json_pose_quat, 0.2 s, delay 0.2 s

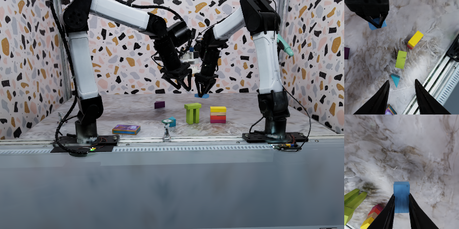R 338 -113 87, 15 17 -97, 78 -62 1, 27. L 165 -16 152, 29 -40 -87, -79 -61 2, 50. Camera -866 68 347, 96 -4 -28, -4 -100 0
{"right": {"position": [0.338, -0.113, 0.087], "rotation": [0.046, -0.895, -0.431, -0.104], "gripper": 0.027}, "left": {"position": [0.165, -0.016, 0.152], "rotation": [0.121, 0.870, -0.422, 0.225], "gripper": 0.050}}

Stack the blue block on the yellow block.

{"right": {"position": [0.269, -0.134, 0.117], "rotation": [0.067, -0.818, -0.563, -0.098], "gripper": 0.000}, "left": {"position": [0.145, 0.029, 0.100], "rotation": [0.078, 0.922, -0.307, 0.222], "gripper": 0.051}}
